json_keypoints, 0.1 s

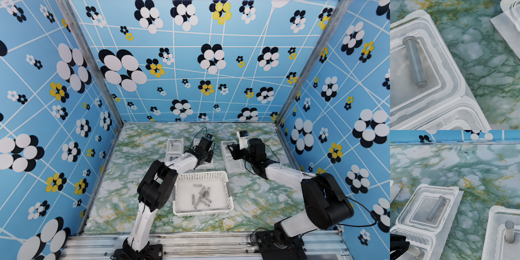R 423 -174 150, 80 39 -45, 28 -91 -29, 25. L 452 -46 66, 59 -34 -73, -50 -87 0, 11. Camera -74 84 878, 66 -7 -75, -10 -99 1
{"right": {"points": [326.7, -220.7, 204.4, 416.6, -153.3, 156.7, 429.2, -194.4, 143.7]}, "left": {"points": [381.7, -5.3, 154.0, 444.8, -59.5, 66.2, 460.0, -33.0, 66.0]}}

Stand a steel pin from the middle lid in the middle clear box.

{"right": {"points": [326.6, -220.7, 204.4, 416.6, -153.4, 156.6, 429.2, -194.3, 143.6]}, "left": {"points": [382.7, -6.7, 148.7, 447.7, -56.2, 60.3, 457.7, -38.8, 60.2]}}
